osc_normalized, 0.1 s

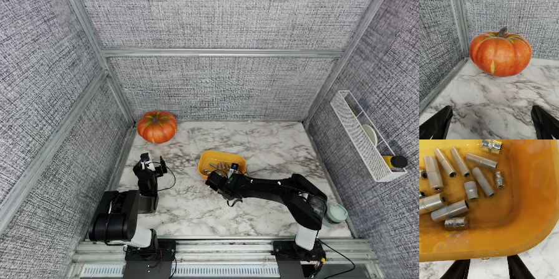R 265 -40 42, 50 -15 -85, -27 -96 1, 42. L 366 350 124, 96 23 -18, 23 -97 0, 92. Camera -109 66 872, 63 0 -78, 0 -100 0

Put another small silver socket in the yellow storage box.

[0.001, -0.004, -0.015, -0.005, 0.003, 0.002, 0.33, 0.000, 0.000, 0.000, 0.000, 0.000, 0.000, -1.00]
